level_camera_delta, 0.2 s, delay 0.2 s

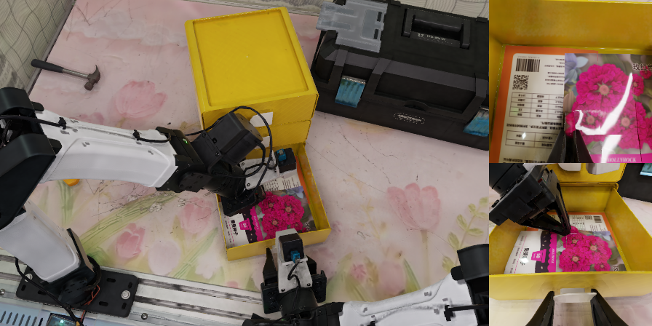R 68 701 201, -18 43 89, 98 -1 20, 38. L 32 714 319, 53 84 13, 24 0 -97, 9. Camera 744, 1 88 48, 100 -1 0

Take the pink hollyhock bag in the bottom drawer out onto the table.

R502500501500500499489 L509396483502504495496
